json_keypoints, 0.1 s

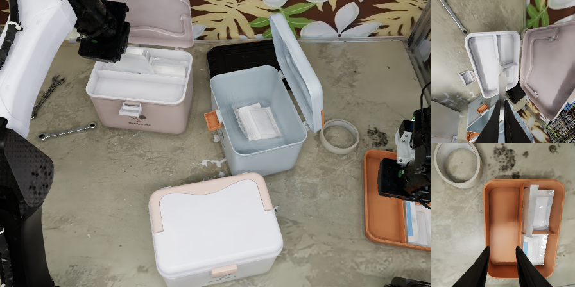R 244 -350 75, 29 -7 -96, -21 -98 0, 43. L 463 177 256, 42 -13 -90, 87 -22 44, 9. Camera -98 16 789, 54 -2 -84, -3 -100 0
{"right": {"points": [210.0, -342.5, 189.8, 250.9, -319.5, 74.9, 237.6, -381.1, 75.1]}, "left": {"points": [412.0, 193.2, 363.2, 475.3, 174.3, 262.0, 450.2, 180.6, 249.3]}}

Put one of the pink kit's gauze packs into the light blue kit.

{"right": {"points": [210.1, -342.5, 189.8, 251.0, -319.4, 74.9, 237.6, -381.3, 75.2]}, "left": {"points": [394.9, 172.3, 375.6, 456.8, 141.3, 277.1, 441.0, 148.1, 267.0]}}
